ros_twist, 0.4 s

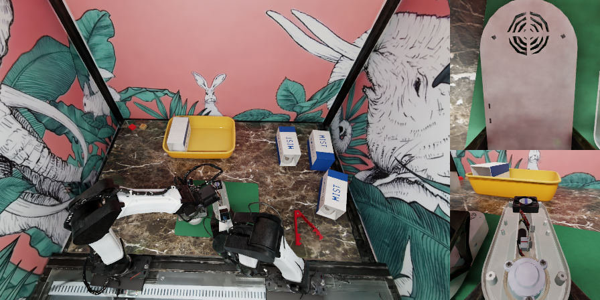R 214 -34 43, 94 27 -21, 28 -96 0, 61. L 212 81 31, 29 7 -95, 25 -97 0, 70. Camera -106 -73 878, 60 5 -80, 8 -100 0

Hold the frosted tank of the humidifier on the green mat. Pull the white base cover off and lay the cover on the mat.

right_twist: {linear: {x: 0.000, y: 0.002, z: 0.000}, angular: {x: 0.00, y: 0.00, z: 0.00}}
right_gripper: {position: 0.020}
left_twist: {linear: {x: 0.000, y: -0.001, z: -0.001}, angular: {x: 0.00, y: 0.00, z: 0.00}}
left_gripper: {position: 0.029}
